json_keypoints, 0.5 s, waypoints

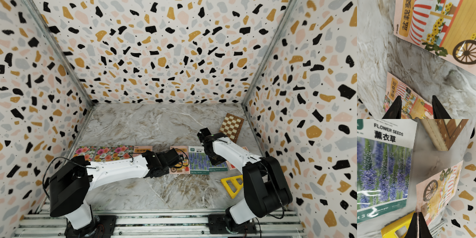R 274 -313 80, 16 -56 -81, 19 -79 58, 3. L 264 18 68, 55 5 -84, -80 -28 -54, 40. Camera -57 -59 797, 64 -2 -77, -1 -100 1
{"right": {"points": [255.1, -245.7, 177.4, 272.0, -303.9, 73.2, 276.4, -322.2, 86.7]}, "left": {"points": [198.0, 13.0, 168.2, 239.9, 10.0, 51.9, 287.5, 26.9, 83.9]}}

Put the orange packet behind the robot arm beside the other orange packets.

{"right": {"points": [184.8, -111.0, 160.6, 238.1, -154.3, 61.7, 249.7, -164.5, 74.4]}, "left": {"points": [262.5, 137.2, 179.3, 284.4, 115.1, 59.6, 328.8, 152.7, 75.9]}}
